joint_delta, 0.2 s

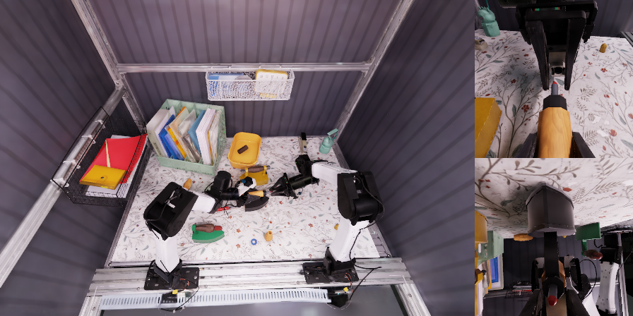R joints 7 109 69 -51 -61 93, 311 -118 103, -12 87 -48, -99 -10 7, 18. L joints -33 109 47 36 46 21, 304 -40 97, 12 -95 -30, -99 -13 1, 28. Camera -118 57 883, 63 -2 -78, -4 -100 0

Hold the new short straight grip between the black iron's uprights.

R481520523453502450499 L500500500500500500489
